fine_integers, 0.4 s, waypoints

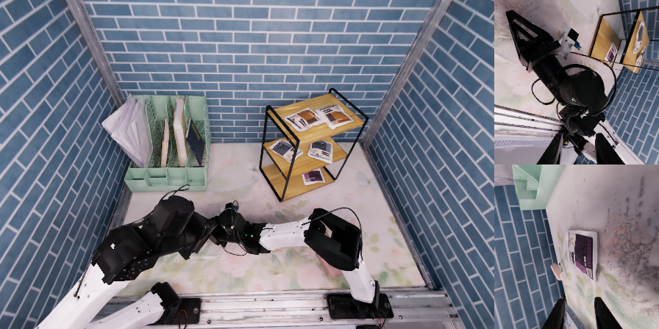R 245 209 75, 35 80 -49, -19 -45 -87, 28. L 145 158 289, 50 -50 -71, 50 -50 70, 29. Camera -141 80 898, 64 -4 -77, -3 -100 2
24525,20904,7495,-20489,4205,-2620,2850,14544,15777,28851,22133,9116,3784,2923

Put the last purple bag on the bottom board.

24159,21525,7902,-20326,3952,-2416,3006,14495,15729,28815,22176,9211,3728,3002
